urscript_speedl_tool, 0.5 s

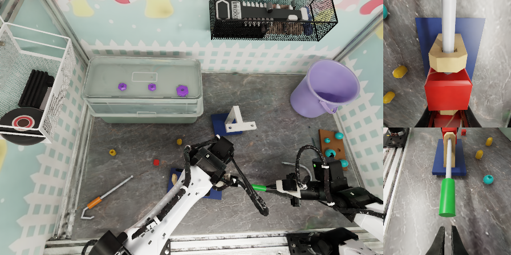R 316 667 65, -81 58 8, 9 0 100, 7. L 64 654 92, 2 100 2, -11 2 -99, 26. Camera 750, 6 91 40, 100 -7 0

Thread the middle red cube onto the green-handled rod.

speedl(in_tool([0.000, 0.000, 0.000, 0.00, 0.00, 0.00]), a=5) # right
rq_move(238) # right
speedl(in_tool([0.000, 0.000, 0.000, 0.00, 0.00, 0.00]), a=5) # left
rq_move(255) # left
